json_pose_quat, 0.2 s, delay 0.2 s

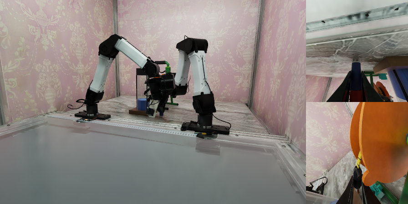R 291 46 126, 53 84 -13, 67 -51 -54, 16. L 110 -63 46, 49 -7 -87, 15 99 1, 22. Camera -796 -343 273, 92 33 -19, 34 -94 0
{"right": {"position": [0.291, 0.046, 0.126], "rotation": [0.470, -0.734, -0.162, -0.463], "gripper": 0.016}, "left": {"position": [0.110, -0.063, 0.046], "rotation": [0.256, 0.074, 0.964, -0.015], "gripper": 0.022}}

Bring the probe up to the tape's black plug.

{"right": {"position": [0.293, 0.049, 0.175], "rotation": [0.507, -0.714, -0.150, -0.458], "gripper": 0.000}, "left": {"position": [0.100, -0.057, 0.078], "rotation": [0.266, 0.055, 0.962, -0.022], "gripper": 0.000}}
